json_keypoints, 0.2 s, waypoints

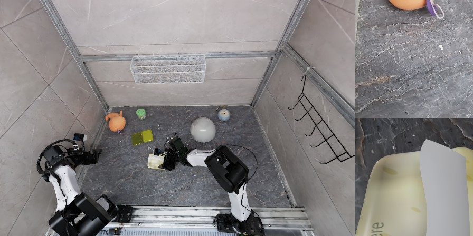R 273 95 36, 5 76 -65, 100 -5 3, 66. L 246 447 176, 78 0 -63, 0 -100 0, 94. Camera -99 -57 876, 64 8 -76, 8 -100 -4
{"right": {"points": [266.6, 4.1, 113.9, 230.3, 96.9, 34.5, 315.9, 93.0, 37.1]}, "left": {"points": [153.2, 446.8, 251.9, 246.7, 389.8, 176.7, 246.3, 503.8, 176.1]}}

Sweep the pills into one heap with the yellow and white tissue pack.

{"right": {"points": [261.8, 9.3, 105.1, 266.0, 100.1, 23.5, 309.8, 85.9, 22.9]}, "left": {"points": [153.1, 447.0, 251.8, 246.6, 389.7, 176.8, 246.4, 503.7, 176.1]}}
